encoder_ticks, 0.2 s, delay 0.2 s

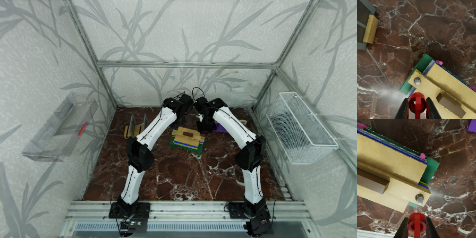R joints 32 123 127 -90 1 23, 357 -85 188, 7 5 -100, 14 -99 -4, 21. L joints -34 124 133 -84 -19 -53, 401 81 216, 37 11 -92, 34 -94 3, 21. Camera -115 62 886, 64 -1 -77, 0 -100 1
2410,3442,3496,1025,2054,2311,21,1659,3453,3559,1094,1835,1448,21

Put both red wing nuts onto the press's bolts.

2400,3450,3483,1031,2035,2295,0,1663,3420,3427,1202,1846,1431,0
